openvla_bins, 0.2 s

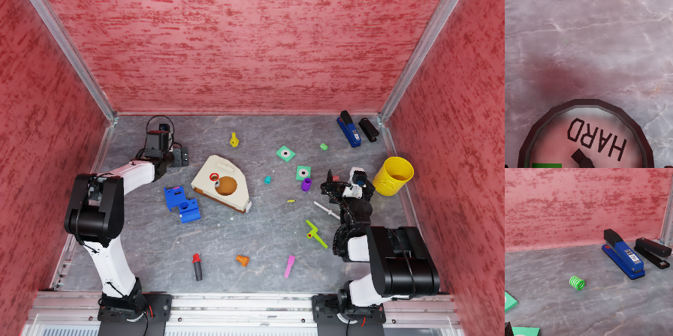R 294 24 897, 11 -80 59, 99 12 -3, 95. L -293 -52 1049, -1 -21 98, 100 -3 1, 91. Camera 924, -1 -52 -85

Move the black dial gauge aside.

128 128 128 128 128 128 254 128 127 133 128 128 128 241
